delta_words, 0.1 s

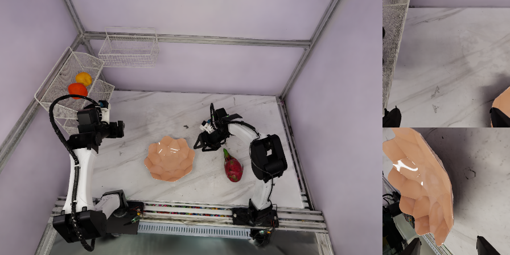R 49 869 466, -68 72 -16, 70 70 13, 57. L -339 716 493, 3 68 73, 100 1 -5, 88. Camera 975, 1 83 56, 100 -1 0

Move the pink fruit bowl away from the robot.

R close 1 L right 3 up 4 away 3 tipaway 2 cw 1 tipright 1 open 1
